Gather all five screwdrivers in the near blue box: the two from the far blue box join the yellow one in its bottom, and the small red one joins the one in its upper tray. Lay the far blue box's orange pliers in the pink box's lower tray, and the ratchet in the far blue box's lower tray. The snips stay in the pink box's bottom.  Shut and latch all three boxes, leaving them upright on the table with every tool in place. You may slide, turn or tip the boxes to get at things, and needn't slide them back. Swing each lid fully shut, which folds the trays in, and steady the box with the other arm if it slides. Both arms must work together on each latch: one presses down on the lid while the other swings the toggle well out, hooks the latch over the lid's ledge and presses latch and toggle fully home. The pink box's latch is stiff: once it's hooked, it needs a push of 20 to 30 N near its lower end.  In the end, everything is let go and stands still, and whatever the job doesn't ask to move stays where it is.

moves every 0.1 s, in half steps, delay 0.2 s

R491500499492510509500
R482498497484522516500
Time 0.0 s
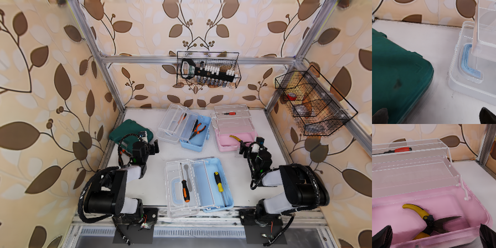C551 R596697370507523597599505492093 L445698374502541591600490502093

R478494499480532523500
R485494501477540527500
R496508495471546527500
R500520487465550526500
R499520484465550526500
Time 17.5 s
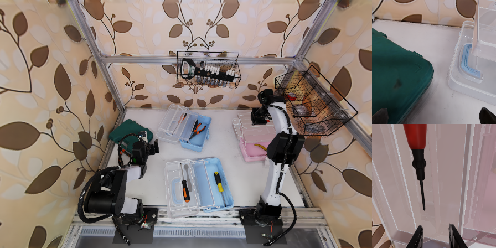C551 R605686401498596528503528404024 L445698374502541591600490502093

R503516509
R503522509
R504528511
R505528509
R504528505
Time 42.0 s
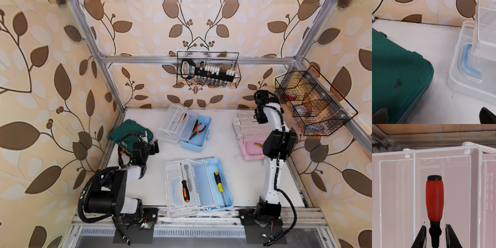C551 R625692409539589525509524403017 L445698374502541591600490502093

R505504496499500503493
R505504496499500503493
R506504498
R503504497
R501504497499500503487
R499504498498500501487
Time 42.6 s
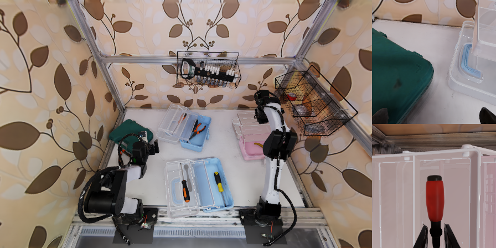C551 R625692409539589525509524403014 L445698374502541591600490502093

R499504496498500501488
R499504496
R499504496
R499504496
R499504496
R499504496
R499504496
R499504496
R499504496
R499504496
R499504496
R499504496
R499504496
R491494497
R483482499
R457480497
R433478495
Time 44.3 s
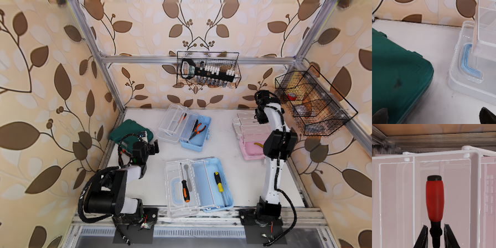C551 R626692409539589525509524403013 L445698374502541591600490502093

R416470488504500505490
R401456482506498511490
R399434468507496521490
R403412461511494526490
R410414450513488521490
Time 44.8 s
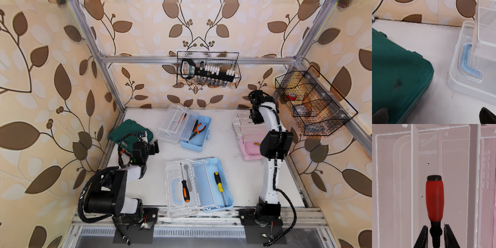C551 R615692407536590523510521403013 L445698374502541591600490502093

R414420444515482514490
R415432446516478510490
R415440461521474506490
R417450464520472504490
R417452466522470501490
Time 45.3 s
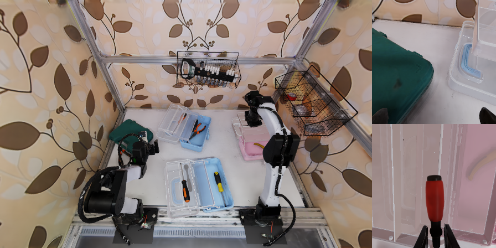C551 R599685394523594523516520403013 L445698374502541591600490502093

R439448487522476501490
R439446487524476503490
R437450481523476501490
R426454461520472502490
R436450477520476502490
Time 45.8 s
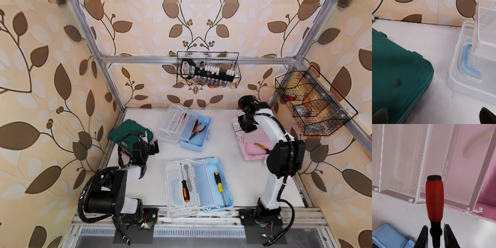C551 R588683385518594528530521407013 L445698374502541591600490502093

R439448480522476501490
R437454475522476501490
R426460461519470500490
R439456474517476501490
R442454477519478500490
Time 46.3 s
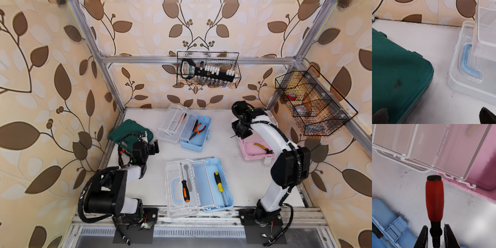C551 R575682374513594532546523414013 L445698374502541591600490502093

R438458472519476500490
R429462456516472499490
R442458471516478499490
R447456473518480498490
R445462468518478496490
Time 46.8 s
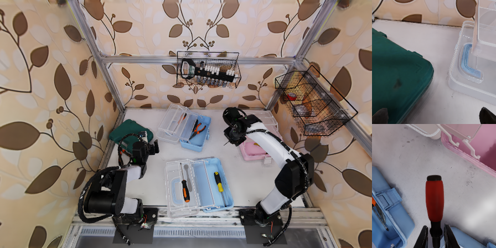C551 R563681365507594534560523424013 L445698374502541591600490502093

R437464456517474494490
R449462468516480497490
R452462470516480497490
R451464466515480495490
R443466454515476493490
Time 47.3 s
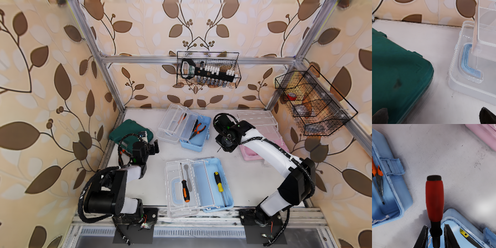C551 R551680356503593536572523435013 L445698374502541591600490502093

R454466463516480497490
R456466464514482497490
R453466461516482497490
R441464454516478497490
R451464466515482499490
